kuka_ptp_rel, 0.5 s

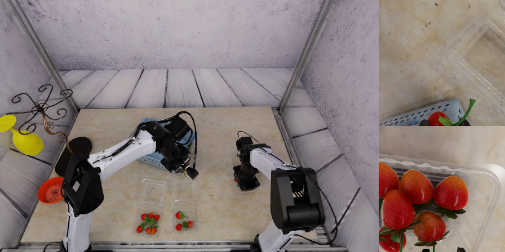R joints 6 94 56 -53 -1 78, 263 -281 40, -1 0 -100, -95 -30 1, 19. L joints -44 117 105 -63 14 93, 298 -42 131, 1 -35 -93, -65 71 -28, 21. Camera -131 -67 874, 66 0 -75, 0 -100 -1

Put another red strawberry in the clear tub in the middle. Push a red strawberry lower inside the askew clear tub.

R: PTP_REL {A1 0.10, A2 -0.75, A3 0.99, A4 -1.70, A5 -0.01, A6 0.18}
R: GRIP(20.4)
L: PTP_REL {A1 -9.80, A2 -3.34, A3 -3.47, A4 -3.59, A5 -7.71, A6 7.67}
L: GRIP(11.3)
